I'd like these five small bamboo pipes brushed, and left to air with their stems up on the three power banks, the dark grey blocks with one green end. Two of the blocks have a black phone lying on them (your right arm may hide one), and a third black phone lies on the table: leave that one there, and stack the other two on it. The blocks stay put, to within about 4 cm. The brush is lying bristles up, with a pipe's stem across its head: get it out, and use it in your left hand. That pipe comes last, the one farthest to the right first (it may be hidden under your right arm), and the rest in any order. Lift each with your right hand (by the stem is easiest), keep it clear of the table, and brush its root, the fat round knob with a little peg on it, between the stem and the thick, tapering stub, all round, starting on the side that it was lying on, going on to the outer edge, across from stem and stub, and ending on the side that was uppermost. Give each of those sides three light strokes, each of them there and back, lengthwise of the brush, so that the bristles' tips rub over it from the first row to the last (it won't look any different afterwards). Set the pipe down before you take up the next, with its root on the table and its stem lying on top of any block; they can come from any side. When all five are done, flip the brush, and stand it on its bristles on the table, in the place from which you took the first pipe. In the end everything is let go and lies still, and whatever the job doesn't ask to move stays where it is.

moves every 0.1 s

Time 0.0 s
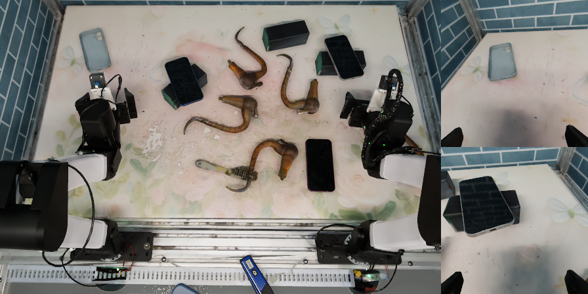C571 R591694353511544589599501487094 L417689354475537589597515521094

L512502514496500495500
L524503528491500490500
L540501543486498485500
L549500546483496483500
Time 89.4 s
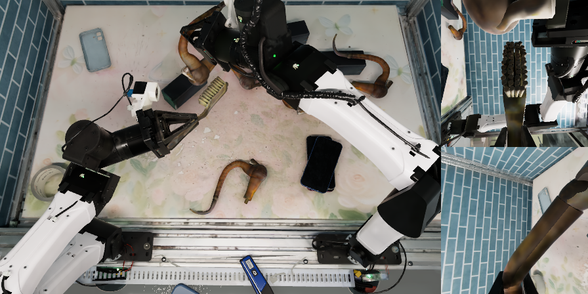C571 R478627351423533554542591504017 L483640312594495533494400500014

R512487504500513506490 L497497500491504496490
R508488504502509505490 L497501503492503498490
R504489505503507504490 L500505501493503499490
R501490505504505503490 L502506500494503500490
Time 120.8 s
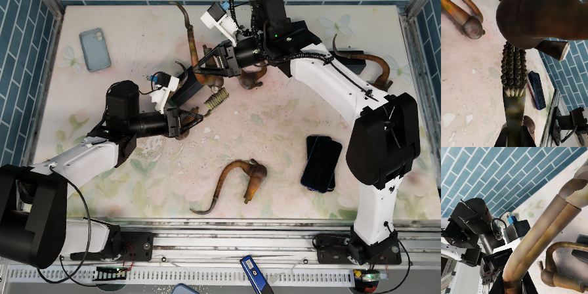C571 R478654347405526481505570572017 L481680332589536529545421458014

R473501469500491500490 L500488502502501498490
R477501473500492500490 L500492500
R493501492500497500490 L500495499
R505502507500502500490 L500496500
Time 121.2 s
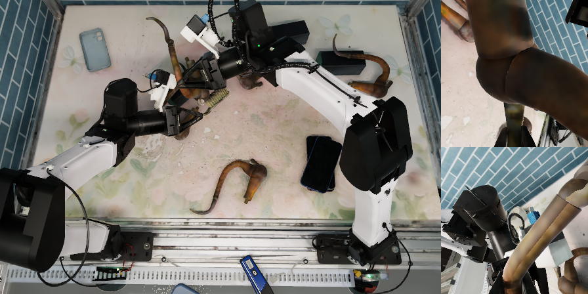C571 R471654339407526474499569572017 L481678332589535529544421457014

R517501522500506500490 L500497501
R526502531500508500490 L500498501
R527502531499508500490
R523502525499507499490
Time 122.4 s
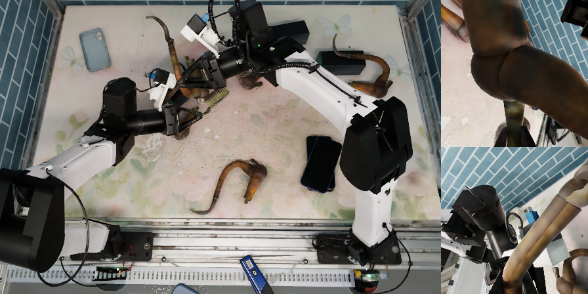C571 R471653340407526475500568573017 L481678332590534528543421457014

R518502520498505499490
R527502530498508499490
R528502531499508500490
R523502525499507500490
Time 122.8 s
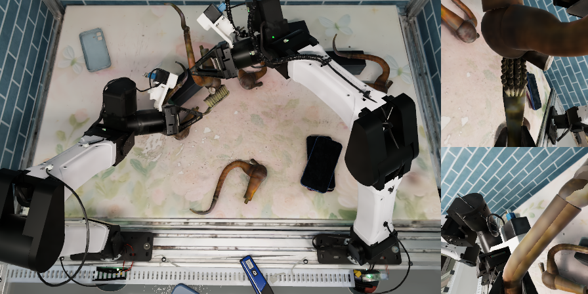C571 R479653349405526483506568573017 L481678332590534528543421457014

R507502506498502500490
R494502492498498499490
R481502476498493499490
R472503466498490499490
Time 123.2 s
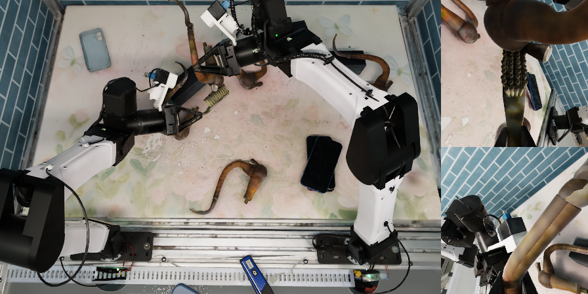C571 R478653348405526482505568573017 L481678332590534528543421457014

R473502466498490499490
R478502471498492499490
R494502490498497499490
R506502505498501499490
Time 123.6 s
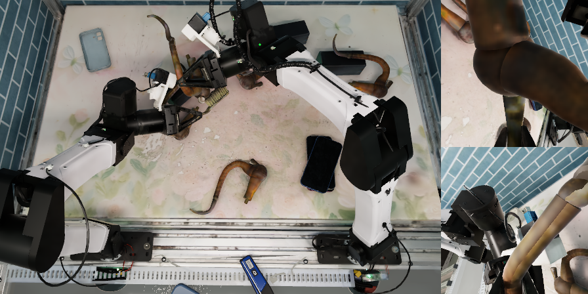C571 R472653340407526476500568573017 L481678332590534529544421457014

R517502518497505499490 L500499500
R526502528497508500490
R528502530497508499490
R525502525498507499490
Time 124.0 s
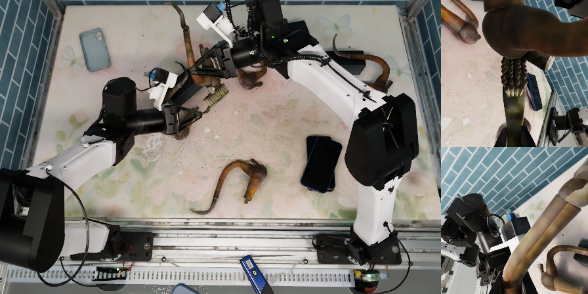C571 R479653349405526483506568573017 L481678332590534529544421457014

R511503514495506497490 L504499498500498498490
R502504508492506495490 L508499497499496496490
R491497514487515491490 L512492490492494490490
R485491522483524487490 L514486482485493485490
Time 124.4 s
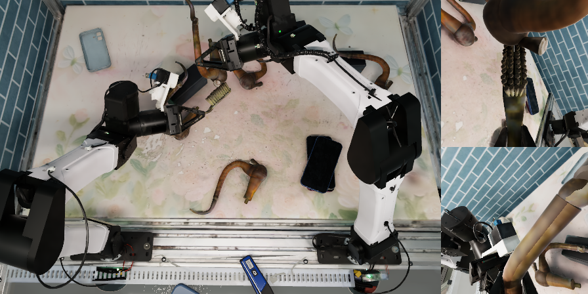C571 R480652354405530491516571568017 L483676332590530531541418460014

R480475528481535489490 L512469477478493479490
R480462530481542492490 L511458473473494475490
R489453527481547499490 L506449472470496474490
R499441525482551505490 L502448472469499473490
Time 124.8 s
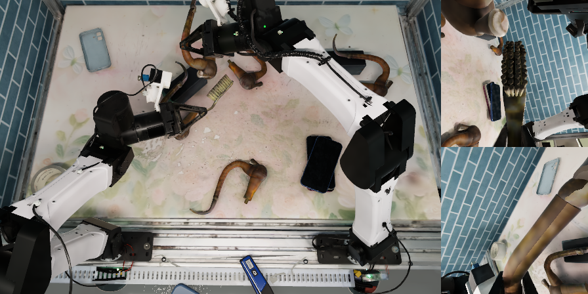C571 R473647360411541518545579541017 L485658326593513534522405477014

R512432517485552512490 L499450471468502475490
R520420510489551519490 L498453469468505476490
R525422500494543521490 L497460471473507481490
R526431493497535522490 L496465475479508484490
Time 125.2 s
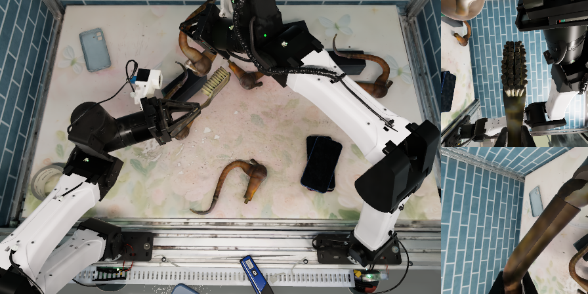C571 R476633360422539549548587508017 L484640318595497531498400496014

R523449493499525517490 L495478487484507490490
R520463493501517513490 L494488496488505493490
R515470496503511510490 L495496502491503497490
R512473496505507508490 L496502503493503498490
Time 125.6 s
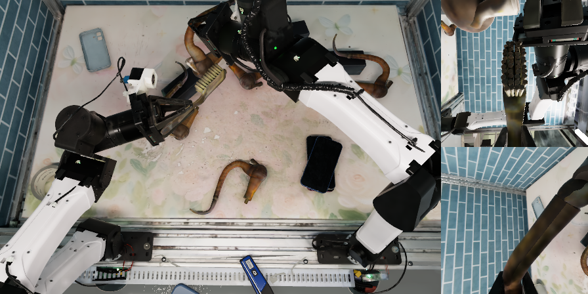C571 R481629357428536559542591496017 L481634316595492529491400504014

R507471496506505507490 L499505502494503499490
R505469497507503507490 L501506502494502500490
R504468497508502507490 L503507500495502500490
R504468497508502506490 L503507501495502500490
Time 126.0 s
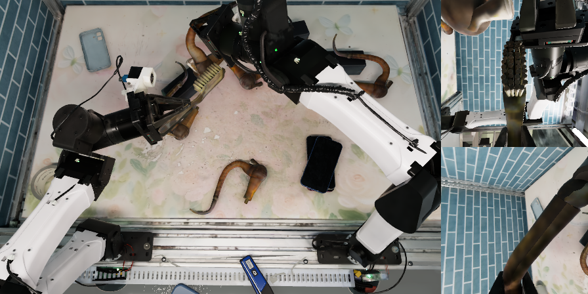C571 R481629357429536560542591495017 L481634316596492528490401505014

R504468497508502506490 L503507501495502500490
R504468496508502506490 L503507501495502501490
R504471497507502506490 L502507500496502501490
R502479498505501504490 L502505500497501501490
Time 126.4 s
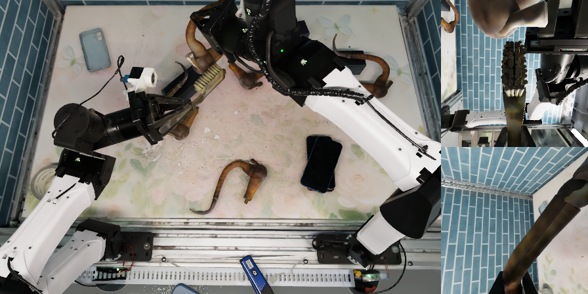C571 R482622356428529563537593500017 L481634317596493528490401506014

R500492500 L501505500497501500490
R499504502 L501504501
R498507502 L500503501
R498507502
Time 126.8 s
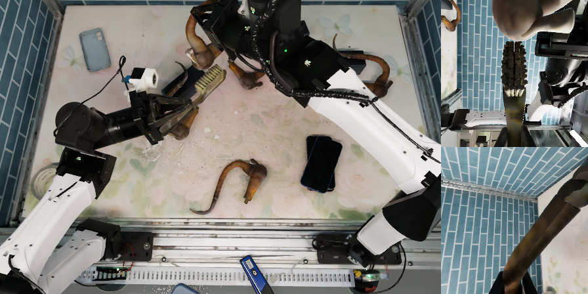C571 R483620356428527564536593501017 L481635317596493528491401509014

R498507502
R498506501
R498506502
R498506501
R498506501
R498505501
R499504501
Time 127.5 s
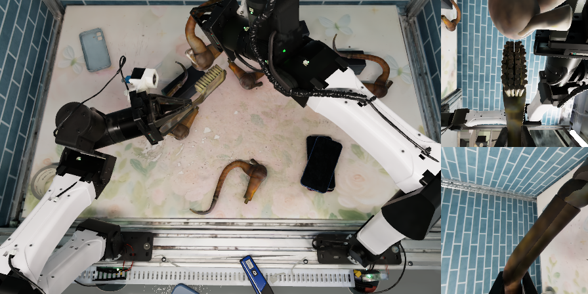C571 R482621357428528564537593501017 L481635317596493528491401509014

R500503500
R500500500
hold
hold
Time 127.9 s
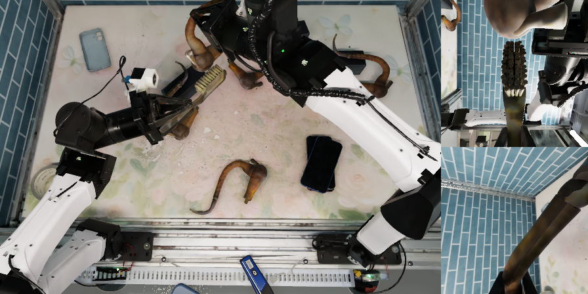C571 R482622357428529563537593500017 L481635317596493528491401509014

hold
R500498500
R500498500
R500498500 L497502502500498501490
R500498500 L493503506500496501490
R500498500 L490504508500496501490
R500498500 L488504509500496501490
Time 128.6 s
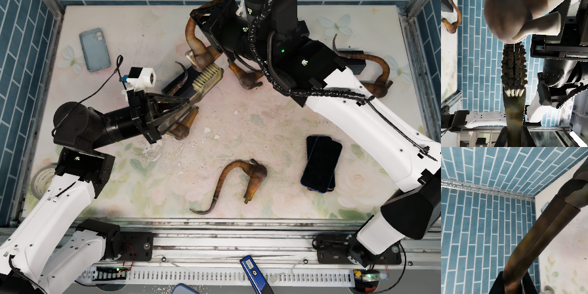C571 R482622357428529563537593500017 L479635318595493530490401509014

R500498500 L491504506
L495504504
R496499495500499501490 L497504503
R491499491500497501490 L498504503
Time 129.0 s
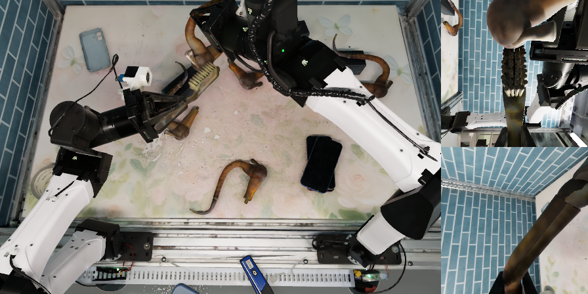C571 R482621356428529563537593500017 L478635319595494530491401509014

R481499479500494500490 L498504504
R472499470500491500490 L498504504
R473499470500492500490 L498504504
R478499474500493500490 L498503503
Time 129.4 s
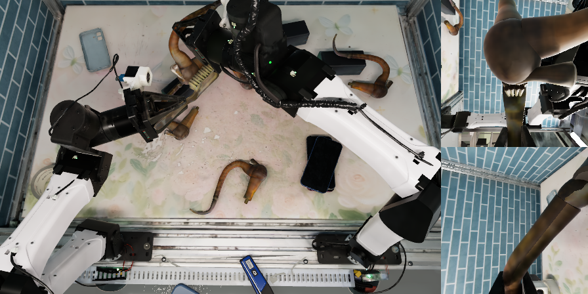C571 R474621348423528557537593504017 L478636319595494529491401509014

R494501493500498500490 L498502503
R507501507500502500490 L498502503
R520501522500506500490 L498501504
R529501531500509500490 L498501504
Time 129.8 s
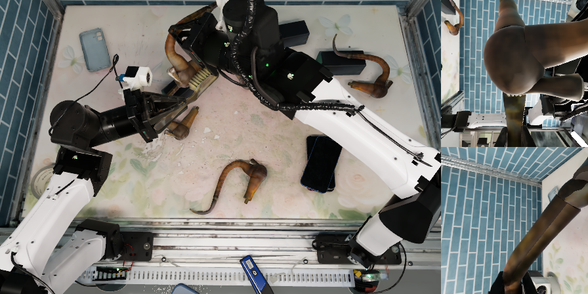C571 R474621348423528558537593503017 L478636319596494529491401508014

R531501533500509500490 L498501503
R528501527500508500490 L499500503
R510502509500502500490 L499500502
R496502495500498500490 L499499502
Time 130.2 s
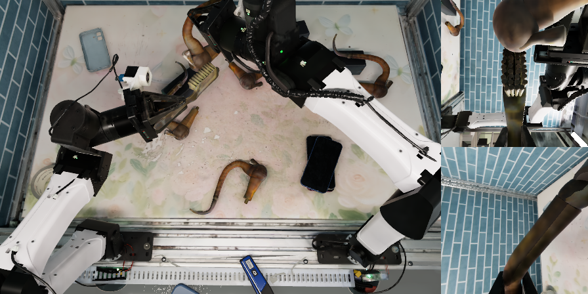C571 R481621356428528563536593501017 L478636319595494529491401508014

R483502480500494500490 L499500502
R474502470500492499490 L499500502
R472502467500491499490 L499500502
R476502471499492499490
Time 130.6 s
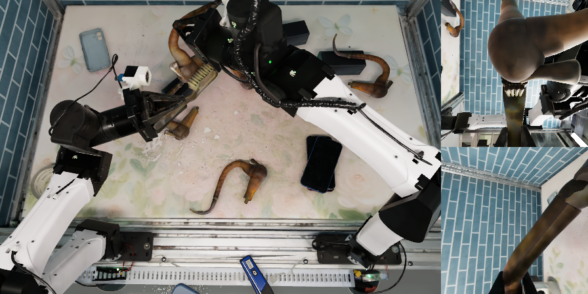C571 R474620348423527558536593504017 L478636320595494530491401508014

R494503490499497499490
R507503505499501499490
R520503519499505499490
R529503528499507499490
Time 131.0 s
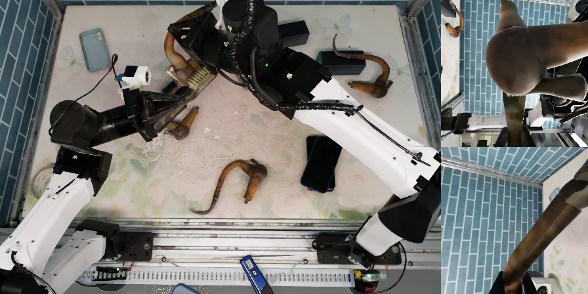C571 R474620349423527558536593504017 L478636320595494530491401508014

R532503531499508499490 L499500501
R529503527499508499490
R511503508499502499490
R497503493499498499490
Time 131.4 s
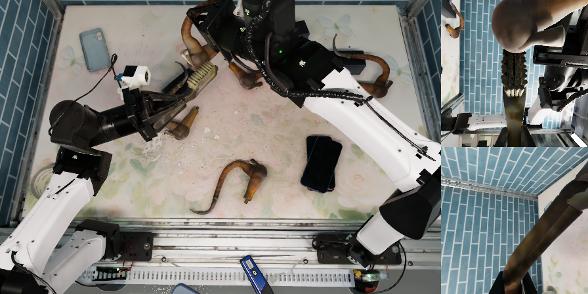C571 R481620356428527563536593501017 L477636320595494531491401508014

R484503479499494499490
R475503470499492499490
R473503467499491499490 L500500501
R477503470499492499490
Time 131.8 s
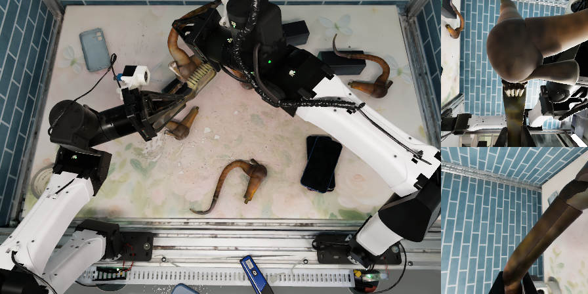C571 R473620349423527558536593504017 L477636320595494531491401508014

R495503490499497499490
R507503504499501499490
R520503518499505499490
R529503528499508499490
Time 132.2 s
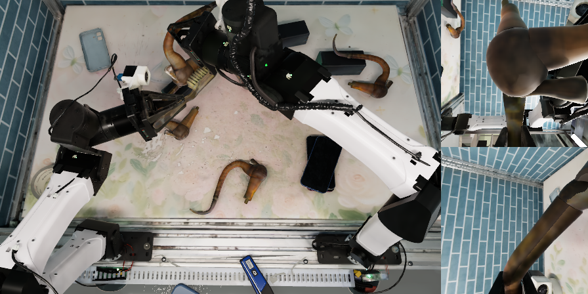C571 R473620349423527558536593504017 L477637320595494531491401509014

R533503531499509499490 L500499500
R530503527499508499490
R518503513499504499490 L505497494
R510503505 L509496489
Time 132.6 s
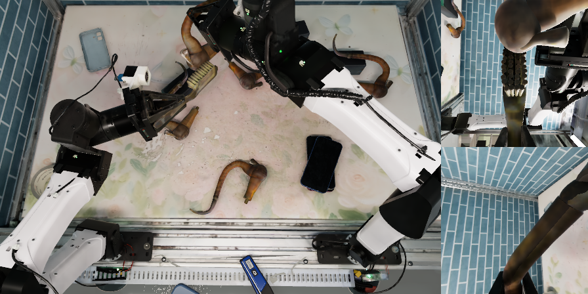C571 R481621357428527564536593501017 L477637320595494531491401510014

R505504506499500498490 L507495478
R503506510500499497490 L504494469
R497520516500495490490 L500500465507501503490
R491537520500490483490 L499509467509501507490
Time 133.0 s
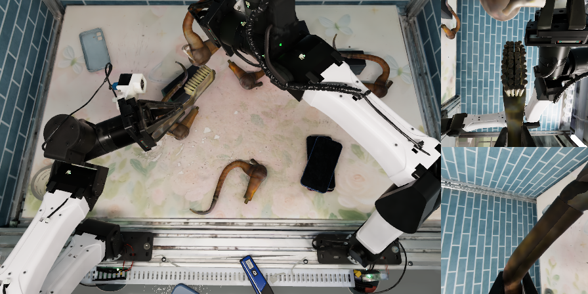C571 R481622360428529563539592502017 L477633314593492535490401505014

R485565518500481472490 L505519481516500513490
R483587513499474464490 L512524492523499518490
R487601503498467461490 L518529500530498524490
R491605494497463461490 L520531504534497528490
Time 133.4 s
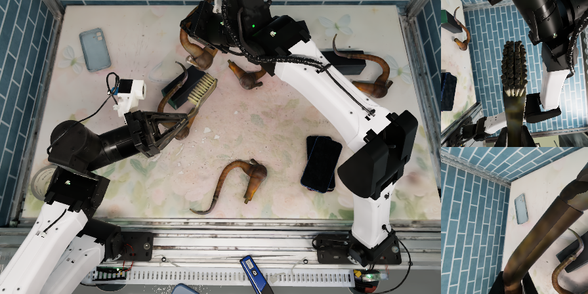C571 R474645367428552546564576514017 L479639312593500538506401485014

R499603484495459466490 L520530504539498531490
R504597478494457470490 L519527503542500533490
R509589473491459476490 L519523501545503536490
R513582470490462481490 L518521500546506537490
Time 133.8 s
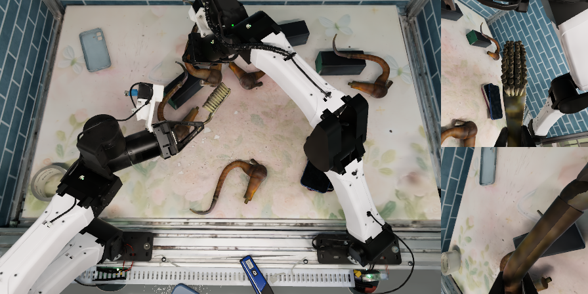C571 R473673366434573518573556538017 L485651314589518542538418456014

R513570471488472486490 L517520497548510539490
R513559474487480489490 L516523495547513540490
R510544480489488492490 L515525492547517542490
R508535484490493495490 L513524490546520543490
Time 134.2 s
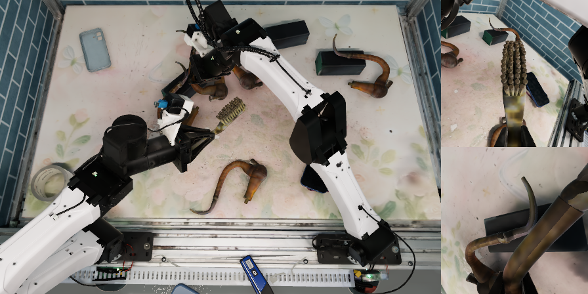C571 R474690362441581502571551548017 L490662312582537543556462426014

R508527486491496496490 L511522489545523542490
R507525488492497498490 L509521488544525541490
R507526488492498498490 L507516489537523535490
R507526488492498497490 L506511490530521528490
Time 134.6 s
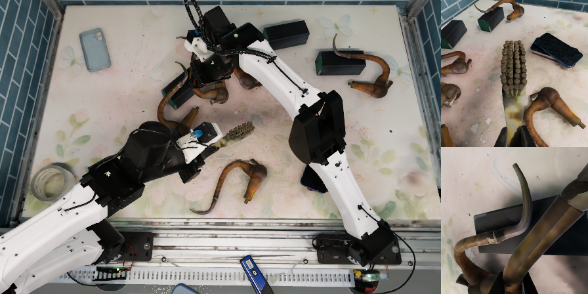C571 R475695361442582499571551548017 L491671309573553543544513411014

R507516490493499498490 L505501494521516517490
R505510491494499499490 L506493496513511508490
R506510491494499499490 L507489496508509502490
R506510490493499499490 L509487495505507499490
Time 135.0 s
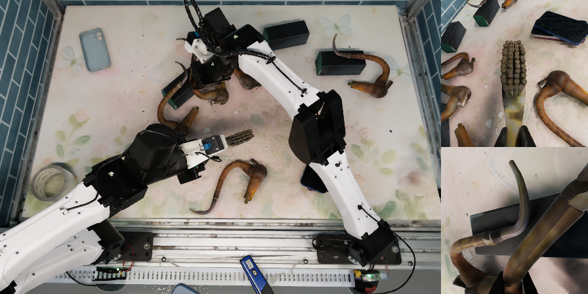C571 R474695362442582500571551549017 L490674309568558545535529411014

R507511490493499499490 L510487494504507498490
R507511489493499498490 L511487494503507497490
R507510490494499498490 L509488495502506497490
R505504493496499499490 L507492495501504497490
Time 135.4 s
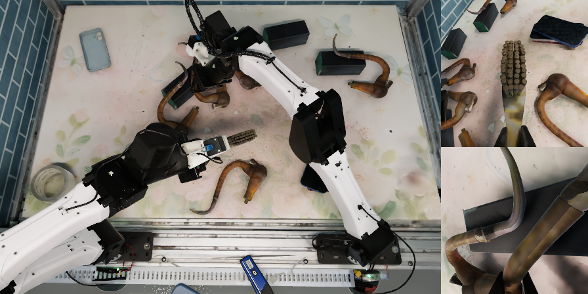C571 R475698360443582496571552547017 L492671309570556545532531411014

R503502495497500499490 L505496495500503497490
R502500497 L504497496500502498490
R501499498 L502498499
L501498500
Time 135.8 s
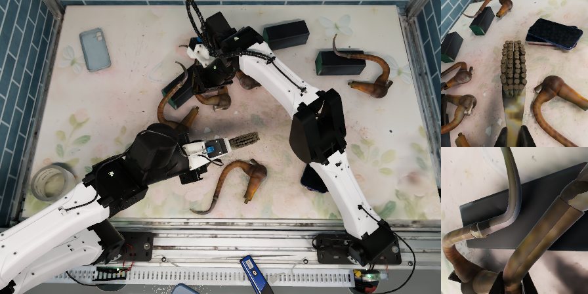C571 R476699359443582494571553546017 L493671308571556542530531410014

L500498500
L500498501
hold
hold
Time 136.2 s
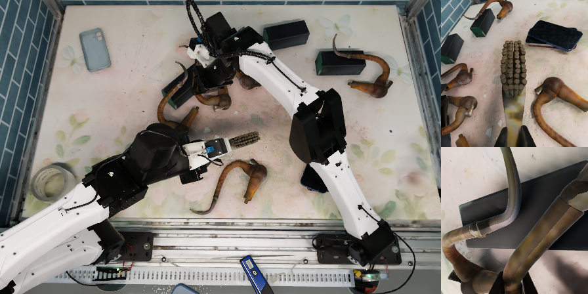C571 R476699359443582494572553546017 L493670308572555543530531410014

R500498500
R500498500
hold
L499502500
L499502500
L499502499
L500502499
L499502500
L499503500
L499502500
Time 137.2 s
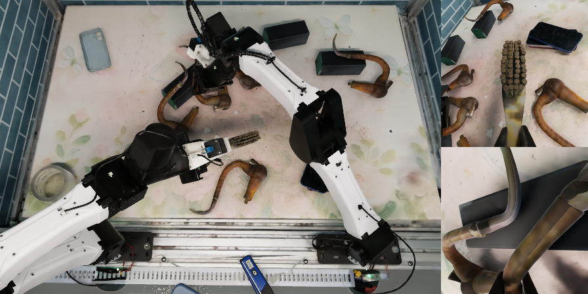C571 R476699359443582494572553546017 L493670308572554543530531410014

R500498500500500500524 L500503499
R500498500500500500524 L499502500
R500498500500500500519 L499503500
L499502500
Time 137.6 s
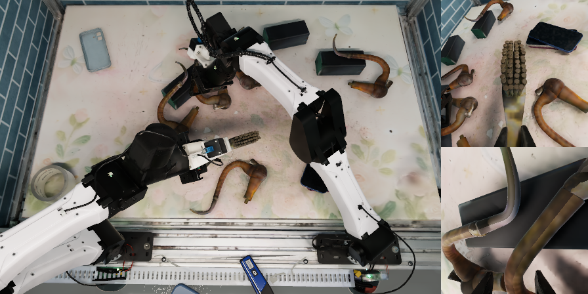C571 R476699359444582494572553546039 L493670308572554543530531410014

R499498501 L499502500
R499498501
R503490502
R508483503
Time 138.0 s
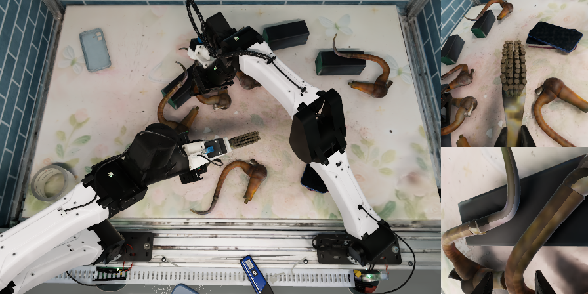C571 R477698358444583493572553545039 L493670308572554543530531410014

R513470505502500502500
R518460507504500502500
R526454516509500501500
R530454524513499499500
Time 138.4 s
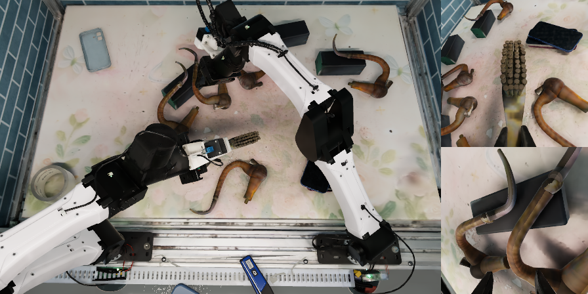C571 R482688361443582497572552545039 L493670308572554543530531410014

R543471537518500493500
R554490547521501486500
R566509551520503479500
R572514555521503476500
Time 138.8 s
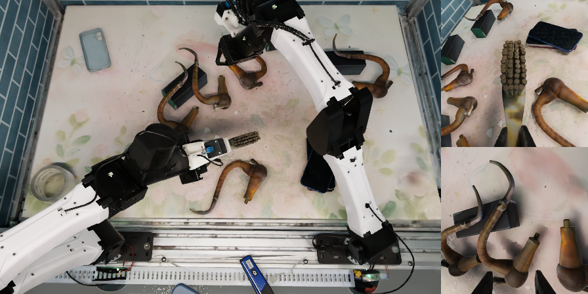C571 R498681375451586515578536551039 L493670308572554543530531410014

R572513554521502475500
R572518550518502474500
R560516541515501477500
R548515533512500480500
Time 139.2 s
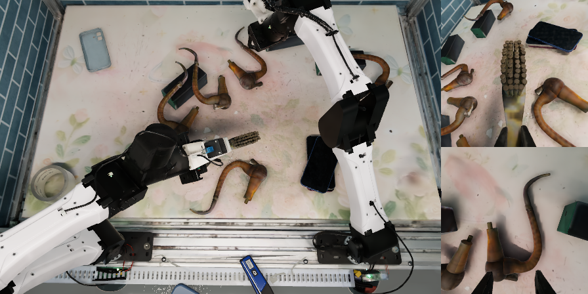C571 R519681388470590531585511551039 L493670308572554543530531410014

R529515522508499486500
R515515515505499490500
R505514509502499494500
R503514507501499495500
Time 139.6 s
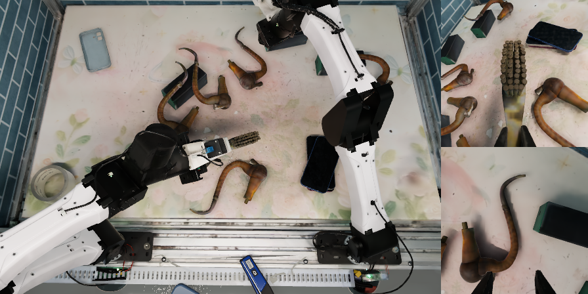C571 R525681391476590536586502552039 L493670308572554543530531410014

R501514506501499496500
R501519505500499496500
R501520504499499496500
R500517503498500497500
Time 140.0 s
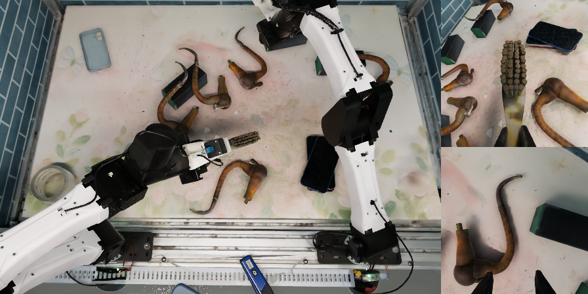C571 R525683392479591536585499552039 L493670308572554543530531410014

R499511502
R499502500
R499494498
R500492498
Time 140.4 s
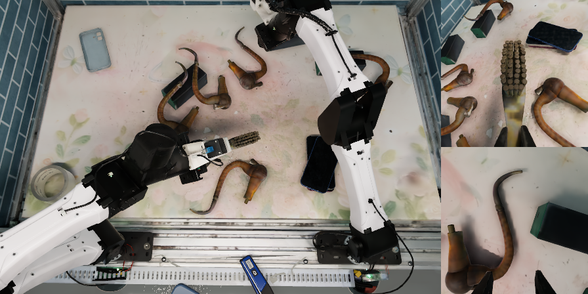C571 R525686392480592535585499552039 L493670308572554543530531410014

R500492498
R500495499
R500495499
R500495499
R500495500
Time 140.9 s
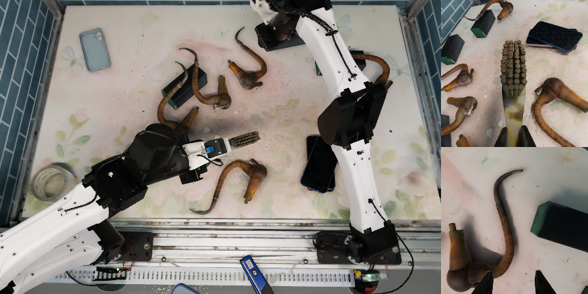C571 R525686392480592534585499552039 L493670308572554543530531410014

R500495500
R500495501
R500495501
R500495501
R499495501
R500495501
R500496501
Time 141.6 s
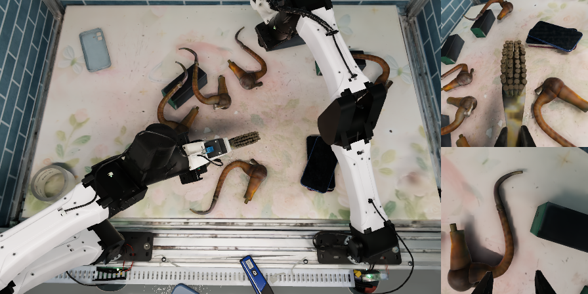C571 R525686392480592535585499552039 L493670308572555543530531410014

R500498500
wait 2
R499512500499500500500
R497526500497500499500
R496541500494500498500
